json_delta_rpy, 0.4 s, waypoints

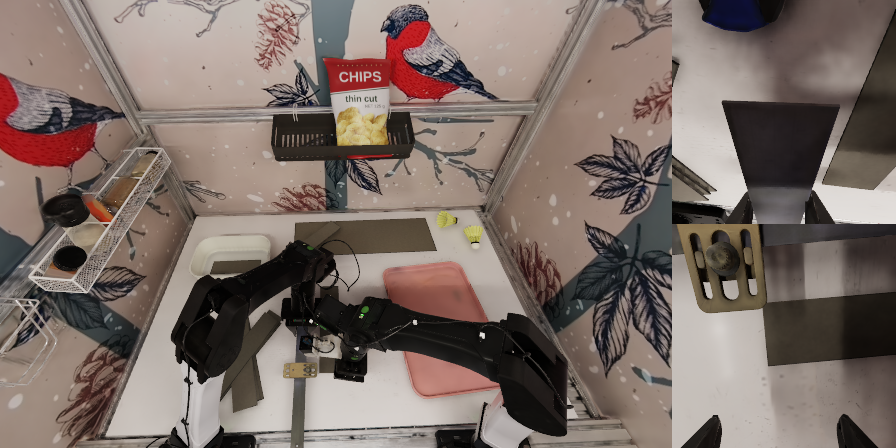R 172 -4 74, 4 17 -99, 100 -9 3, 65. L 248 106 63, -30 9 -95, 3 -99 -10, 27. Camera -62 18 811, 68 -1 -73, -2 -100 -1

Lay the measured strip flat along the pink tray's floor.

{"right": {"position": {"x": 67.4, "y": -1.4, "z": -7.4}, "rotation": {"roll": 1.3, "pitch": 0.7, "yaw": -35.5}, "grip": 0.74}, "left": {"position": {"x": 10.2, "y": 91.9, "z": 19.2}, "rotation": {"roll": 0.1, "pitch": -2.6, "yaw": -1.4}, "grip": 0.15}}
